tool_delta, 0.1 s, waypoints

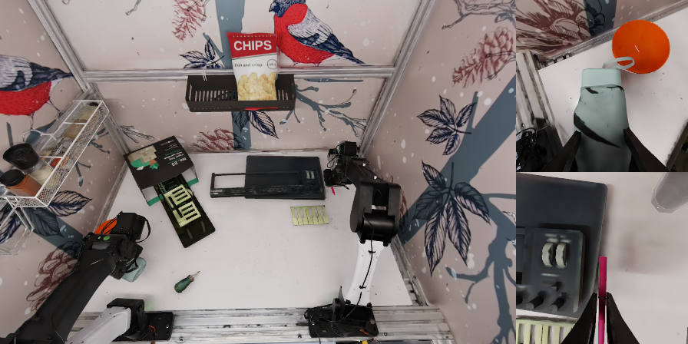R 301 808 636, -5 90 44, 100 1 9, 10. L -435 772 287, -49 86 18, 38 3 92, 41. Camera 874, 0 76 65, 100 0 0

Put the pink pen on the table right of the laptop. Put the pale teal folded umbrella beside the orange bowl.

R512522528496505505490 L523492507512508478487
